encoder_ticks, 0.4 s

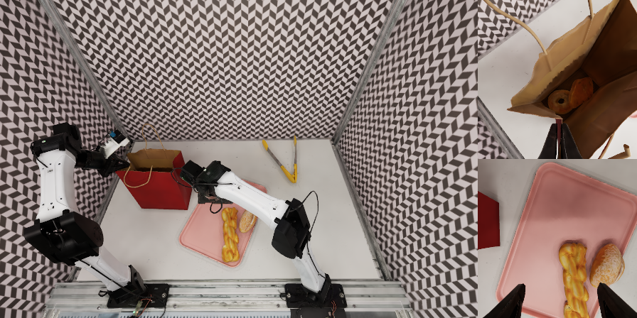R joints 56 119 119 -78 18 54, 293 33 166, 35 -2 -94, -1 -100 2, 76. L joints 24 100 110 -82 36 62, 370 361 270, 46 -43 -78, -68 -73 0, 3. Camera -104 -58 878, 63 1 -78, 0 -100 -2
2686,3405,3403,1163,2251,2665,76,2319,3181,3300,1113,2458,2751,3

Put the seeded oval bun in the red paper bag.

2631,3330,3243,1169,2173,2746,76,2319,3181,3300,1113,2457,2751,1
